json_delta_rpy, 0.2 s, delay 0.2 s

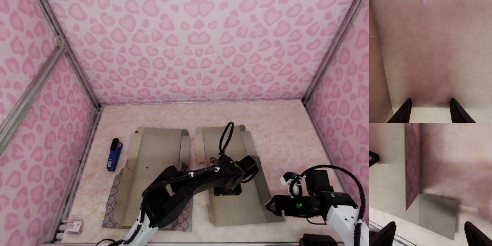R 159 -249 56, 26 40 -88, 4 -91 -40, 85. L 251 -63 17, 18 0 -98, 1 -100 0, 48. Camera -100 65 897, 63 2 -78, -3 -100 -5

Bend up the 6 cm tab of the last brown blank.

{"right": {"position": {"x": -2.1, "y": 1.6, "z": -3.0}, "rotation": {"roll": 0.1, "pitch": 0.8, "yaw": -0.1}, "grip": 0.97}, "left": {"grip": 0.55}}
